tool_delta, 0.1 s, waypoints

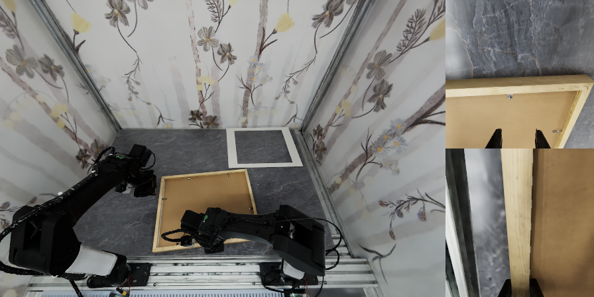R -28 776 161, 1 100 0, -11 0 99, 13. L -290 703 348, 13 98 12, -12 -11 99, 27. Camera 803, 0 77 64, 100 -1 0

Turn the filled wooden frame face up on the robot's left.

R504501482500500500487 L509510461493484509507
